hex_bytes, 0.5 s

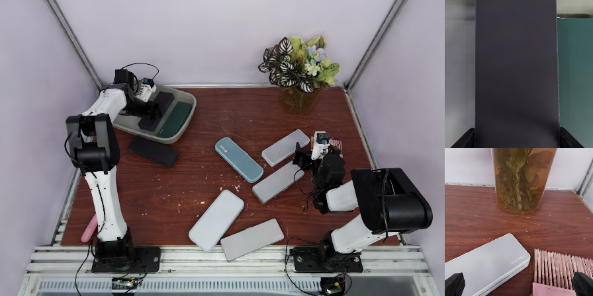R 316 747 473, 5 26 96, 100 -7 -3, 94. L -289 781 652, 26 88 41, 93 -11 -34, 68. Camera 846, 0 85 53, 100 0 0

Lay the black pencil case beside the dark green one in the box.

8008008008008008000177AF7F289480080080078A
